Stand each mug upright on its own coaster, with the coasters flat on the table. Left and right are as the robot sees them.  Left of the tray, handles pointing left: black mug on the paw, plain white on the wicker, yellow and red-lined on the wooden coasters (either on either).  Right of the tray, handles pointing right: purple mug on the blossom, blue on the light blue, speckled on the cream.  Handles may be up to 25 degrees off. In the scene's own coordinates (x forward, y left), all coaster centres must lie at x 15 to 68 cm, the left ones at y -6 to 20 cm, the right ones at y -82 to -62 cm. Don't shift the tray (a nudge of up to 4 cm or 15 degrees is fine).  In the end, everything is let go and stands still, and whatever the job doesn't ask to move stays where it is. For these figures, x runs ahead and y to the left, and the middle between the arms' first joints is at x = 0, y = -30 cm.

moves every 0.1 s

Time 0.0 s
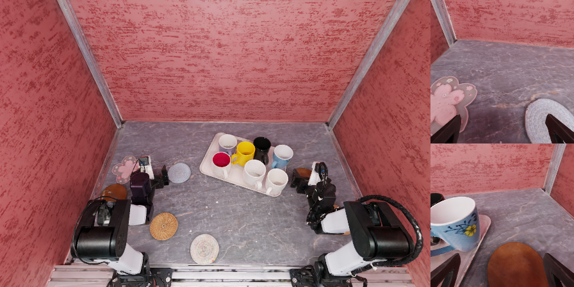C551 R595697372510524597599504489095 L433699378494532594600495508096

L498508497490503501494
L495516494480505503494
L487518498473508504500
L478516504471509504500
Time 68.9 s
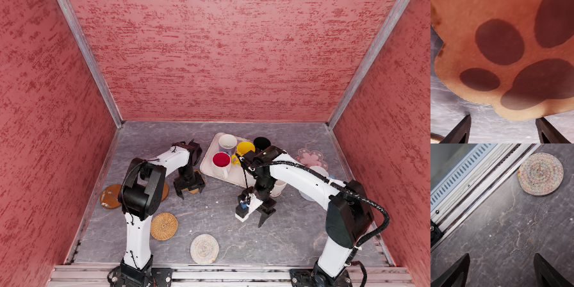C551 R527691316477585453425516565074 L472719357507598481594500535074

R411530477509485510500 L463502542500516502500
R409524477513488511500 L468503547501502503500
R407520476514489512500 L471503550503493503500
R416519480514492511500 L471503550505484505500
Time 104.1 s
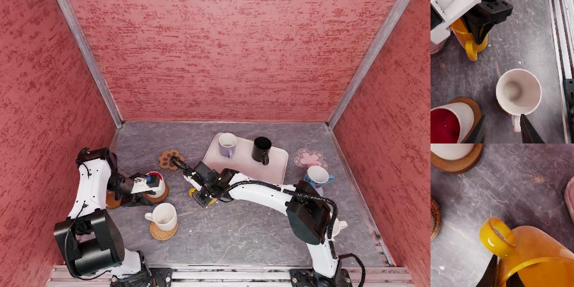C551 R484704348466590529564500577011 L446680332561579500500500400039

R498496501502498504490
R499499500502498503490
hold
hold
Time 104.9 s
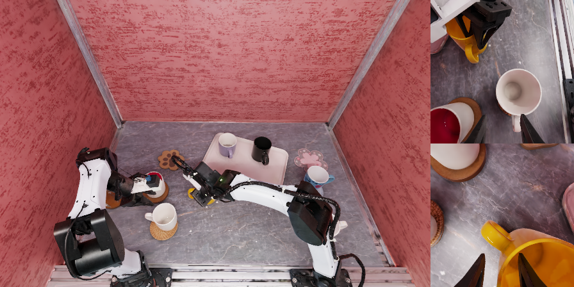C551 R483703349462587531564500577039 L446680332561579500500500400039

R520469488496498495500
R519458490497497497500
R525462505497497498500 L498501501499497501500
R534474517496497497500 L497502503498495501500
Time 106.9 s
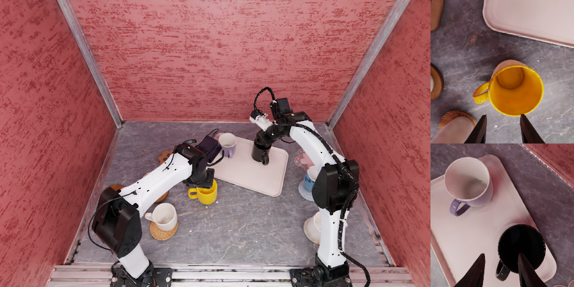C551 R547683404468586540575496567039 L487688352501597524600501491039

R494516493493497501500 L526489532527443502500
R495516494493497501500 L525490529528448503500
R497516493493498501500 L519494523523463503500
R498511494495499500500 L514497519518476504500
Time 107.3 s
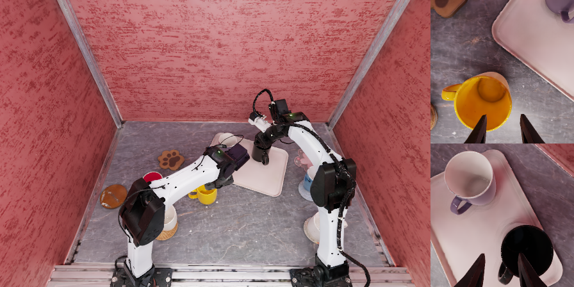C551 R546687403467587536573500568039 L499690355486592535595502531039

R499504496 L503493516514485503500
R500500498 L498488516513490503500
L496485516512494502500
L496485516511496503500
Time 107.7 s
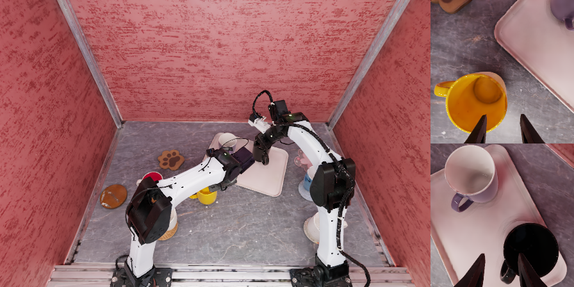C551 R546688402467588534573501568039 L500691356482591537592502539039

L496485515510497502500
L497486515510497502500
L497488513509498502500
L497490510507498502500
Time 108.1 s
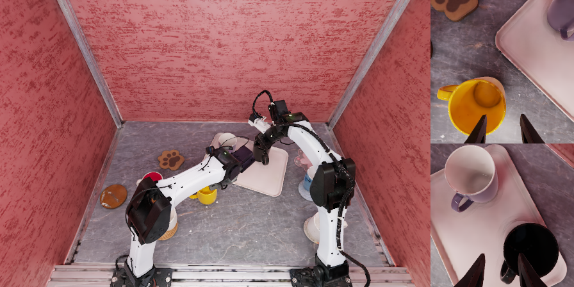C551 R546688402467588534573501568039 L499689358480589541591501541039

L497494507504499502500
L499496504
L500499502
hold
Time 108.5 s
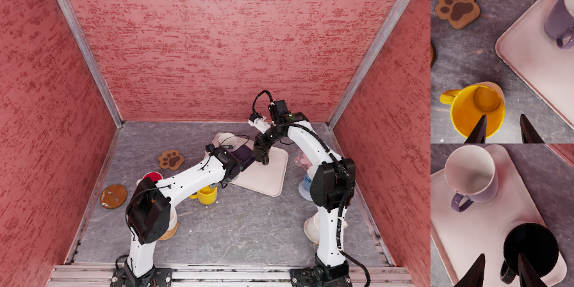C551 R546688402467588534573501568039 L499688359479587544591501541039

hold
L500502499
L500502499
L500502499
L500502499
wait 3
L503512504501500498500
L506523509503500496500
L503536509502499497500
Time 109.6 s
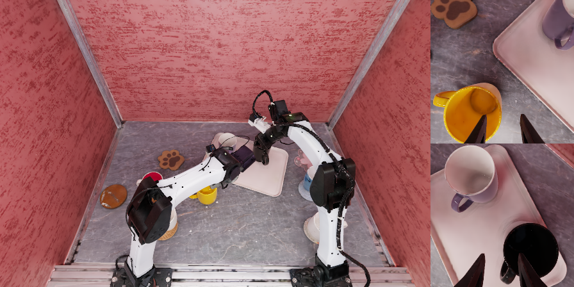C551 R546688402467588534573501568039 L499689360480587546591499541039

L499544508
L497539507500498500500
L496532505499499500500
L497521504
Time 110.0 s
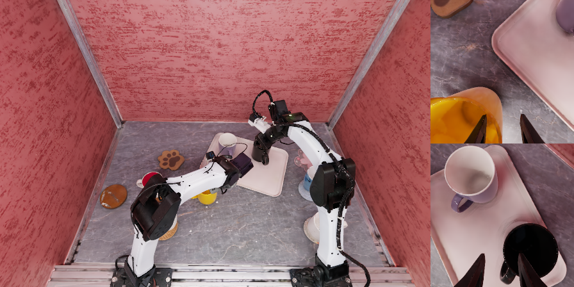C551 R546687402467588535573501568039 L499702362479587544590500543039

L496514501499499500500
L496510500499499500484
L496509499499500501484
L495509499499500501467
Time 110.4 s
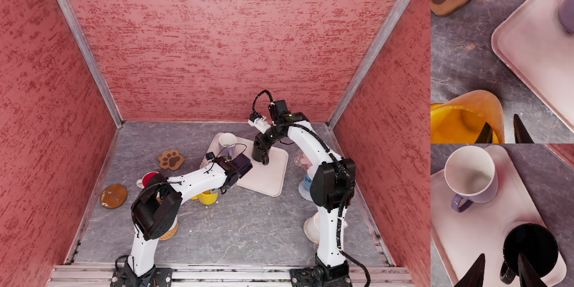C551 R546687402467588535573501568039 L499703362479587545590500543025

L495509499499500501476
L494509498498500501490
L493510496497500502490
L490499494496500503490
L488488493495500504490
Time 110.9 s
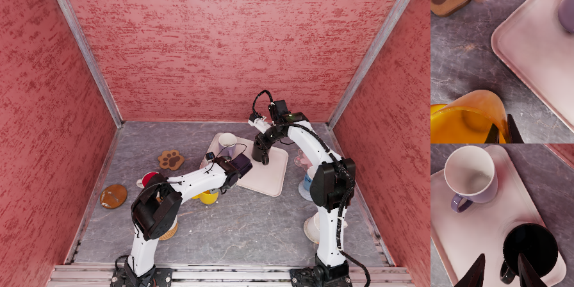C551 R546687402467588535573501568039 L498703362479587544590500543011

L488471494495501504490
L489455497496502503490
L484446499496506501491
L476444499496510500491
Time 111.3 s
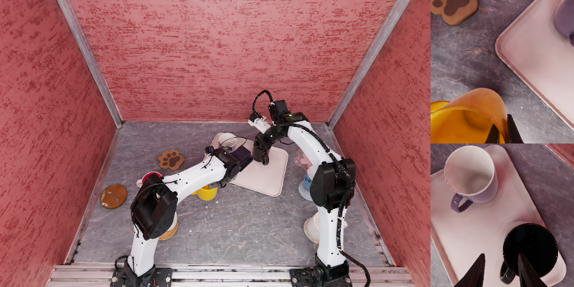C551 R546687402467588535573501568039 L498695362477588541591504542010

L455441495494513499491
L441433493495516498491
L431428493499516497491
L427432491501517497491
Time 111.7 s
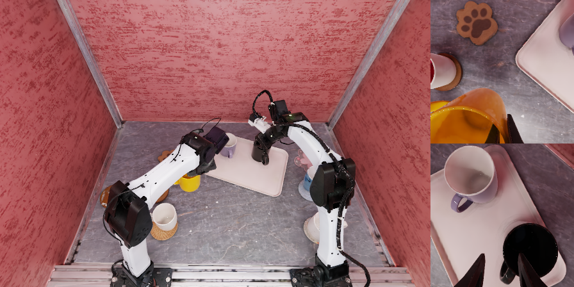C551 R546687402467588535573501568039 L478676363484591539594503533010

L425446488503515499491
L424458487504514500491
L422473487505510503491
L421479489507508504491
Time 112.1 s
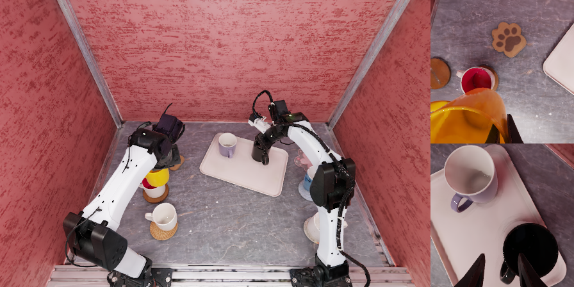C551 R546688402467588535573501568039 L450665360485590540596503529010

L423492495507505506491
L426500502509504506491
L430513513510507505491
L433521520512509503491
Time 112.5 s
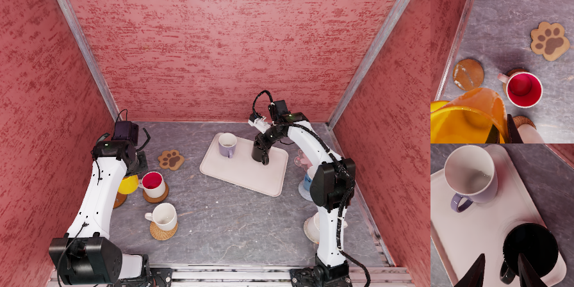C551 R546688402467588535573501568039 L423671356480591536594508533010

L440525526515512501491
L446525530517514499491
L458523531517514499491
L465522531515512499491
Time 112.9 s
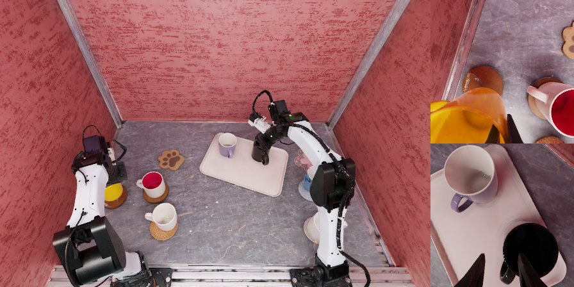C551 R546688402467588535573501568039 L404686356485591538595503531010

L478516525513509500491
L486510519511507500491
L492499517511505502491
L495491517511504503491
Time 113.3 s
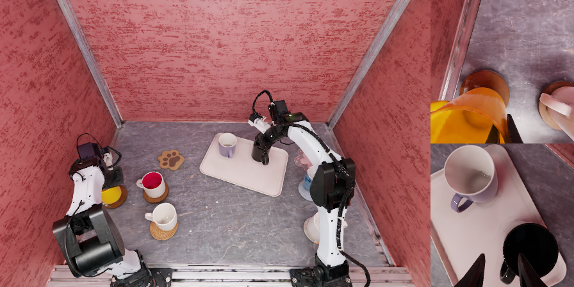C551 R546688402467588535573501568039 L401693358489592538596500528010

L496488517511504503491
L496487516510503503491
L496488514510503503491
L496488514510503503491
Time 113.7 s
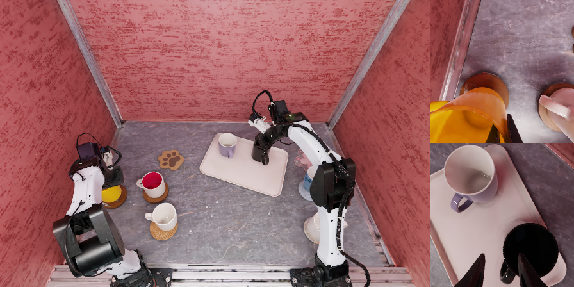C551 R546688402467588535573501568039 L401693359490591541596499526010

L496489513509502503491
L497489510507501502491
L497490507506501502491
L498491504504500502491
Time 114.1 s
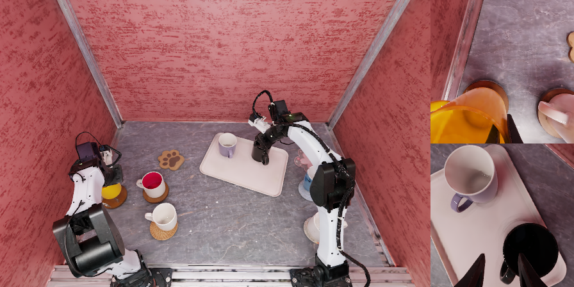C551 R546688402467588535573501568039 L400692361489589545597499525010

L499493502503500501491
L500496501
hold
hold
